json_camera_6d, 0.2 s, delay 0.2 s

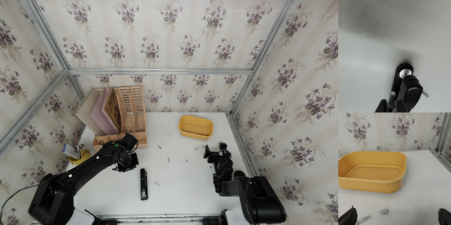R 268 207 858, 6 -58 81, 99 11 1, 88. L -194 298 793, 15 60 78, 93 -36 11, 9. Camera 883, 2 -68 -73
{"right": {"position": [0.268, 0.207, 0.858], "rotation": [0.094, -0.808, -0.582, 0.994, 0.111, 0.007], "gripper": 0.088}, "left": {"position": [-0.194, 0.298, 0.793], "rotation": [-0.349, -0.709, 0.613, 0.925, -0.365, 0.105], "gripper": 0.009}}

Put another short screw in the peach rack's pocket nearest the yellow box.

{"right": {"position": [0.268, 0.207, 0.857], "rotation": [0.094, -0.808, -0.582, 0.994, 0.111, 0.007], "gripper": 0.088}, "left": {"position": [-0.196, 0.249, 0.842], "rotation": [-0.262, -0.784, 0.563, 0.963, -0.252, 0.098], "gripper": 0.005}}
